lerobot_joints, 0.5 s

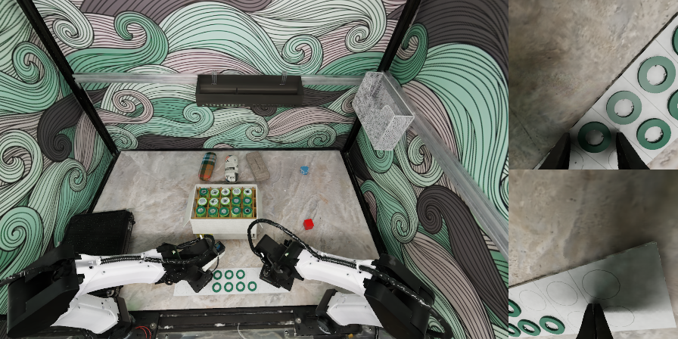R joints 50 73 30 -37 -3 75, 122 -144 16, 7 17 -98, -41 -89 -18, 0. L joints -59 83 36 -27 -3 -11, 143 81 17, 18 -20 -96, -74 -67 0, 39. Camera -117 -58 865, 65 -4 -76, -3 -100 2
{"right_j1.pos": 50.1, "right_j2.pos": 73.0, "right_j3.pos": 29.6, "right_j4.pos": -37.3, "right_j5.pos": -3.1, "right_j6.pos": 75.0, "right_grip.pos": 0, "left_j1.pos": -58.5, "left_j2.pos": 83.5, "left_j3.pos": 36.1, "left_j4.pos": -27.3, "left_j5.pos": -3.2, "left_j6.pos": -11.4, "left_grip.pos": 42}

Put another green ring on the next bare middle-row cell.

{"right_j1.pos": 50.0, "right_j2.pos": 74.7, "right_j3.pos": 28.7, "right_j4.pos": -39.1, "right_j5.pos": -2.8, "right_j6.pos": 74.9, "right_grip.pos": 0, "left_j1.pos": -58.4, "left_j2.pos": 84.5, "left_j3.pos": 37.1, "left_j4.pos": -27.5, "left_j5.pos": -2.7, "left_j6.pos": -11.3, "left_grip.pos": 31}
